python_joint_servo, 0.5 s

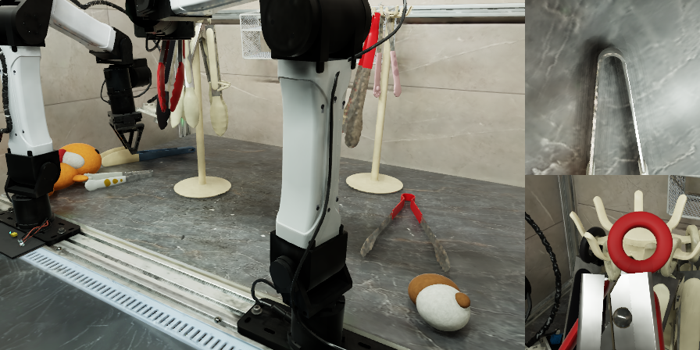R joints 75 90 84 -2 44 6, 232 113 379, 85 51 -11, 51 -86 0, 37. L joints 11 93 69 -66 4 40, 286 347 90, 3 -6 -100, -49 -87 4, 59. Camera -374 -458 372, 80 49 -34, 53 -85 0
right.servo_j([1.317, 1.576, 1.459, -0.036, 0.762, 0.097])
right.gripper.move(0.037)
left.servo_j([0.187, 1.627, 1.208, -1.145, 0.069, 0.690])
left.gripper.move(0.059)

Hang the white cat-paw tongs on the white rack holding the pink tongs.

right.servo_j([1.317, 1.576, 1.459, -0.042, 0.762, 0.097])
right.gripper.move(0.000)
left.servo_j([0.165, 1.651, 1.150, -1.088, -0.005, 0.630])
left.gripper.move(0.058)
